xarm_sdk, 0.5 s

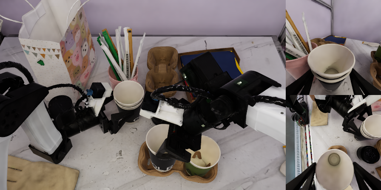R 194 -71 173, 4 59 -81, 98 -18 -8, 88. L 351 39 88, 53 -85 -7, -85 -53 2, 77. Camera -104 -30 722, 61 2 -79, 2 -100 -1
right.set_servo_cartesian([194.0, -71.0, 172.5, -174.5, -35.8, 76.4])
right.set_gripper_position(801)
left.set_servo_cartesian([350.7, 39.3, 87.6, 164.6, -85.7, -42.7])
left.set_gripper_position(706)

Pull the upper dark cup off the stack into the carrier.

right.set_servo_cartesian([204.5, -63.5, 180.5, -179.6, -38.9, 79.5])
right.set_gripper_position(785)
left.set_servo_cartesian([350.5, 39.4, 87.6, 165.0, -85.7, -43.2])
left.set_gripper_position(682)
